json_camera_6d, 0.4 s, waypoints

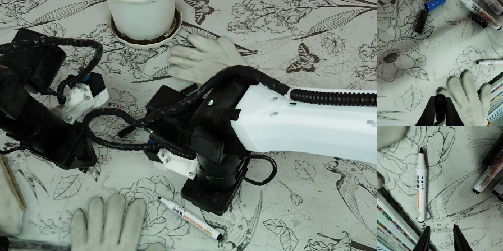R 41 113 677, 0 52 86, 47 -76 45, 29. L -164 53 689, 39 44 81, 81 25 -53, 13. Camera 703, 0 -51 -86
{"right": {"position": [0.041, 0.113, 0.677], "rotation": [-0.881, -0.404, 0.246, 0.473, -0.755, 0.453], "gripper": 0.029}, "left": {"position": [-0.164, 0.053, 0.689], "rotation": [0.437, -0.862, 0.258, 0.810, 0.252, -0.530], "gripper": 0.013}}

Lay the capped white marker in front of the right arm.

{"right": {"position": [0.009, 0.128, 0.680], "rotation": [-0.828, -0.477, 0.295, 0.561, -0.714, 0.419], "gripper": 0.028}, "left": {"position": [-0.163, 0.051, 0.688], "rotation": [0.422, -0.872, 0.249, 0.811, 0.241, -0.532], "gripper": 0.000}}
